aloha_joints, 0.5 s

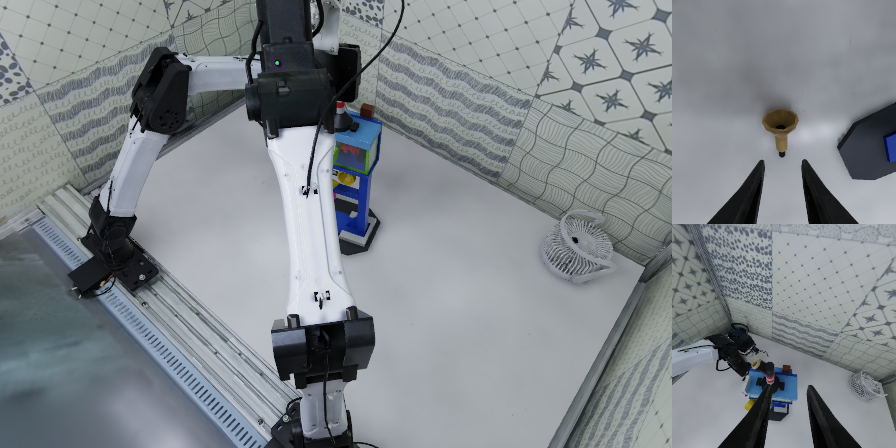R joints 49 93 126 -57 30 6, 335 -47 486, 89 29 -36, 34 -93 9, 33. L joints -14 129 110 -66 3 -1, 449 197 64, 5 -8 -100, -20 -98 6, 37. Camera -112 -423 856, 46 40 -79, 66 -75 0
[-0.242, 2.251, 1.923, -1.150, 0.054, -0.009, 0.42, 0.863, 1.617, 2.191, -0.987, 0.526, 0.098, 0.38]

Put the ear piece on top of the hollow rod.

[-0.254, 2.320, 1.996, -1.213, 0.020, -0.047, 0.41, 0.863, 1.617, 2.191, -0.987, 0.526, 0.098, 0.39]
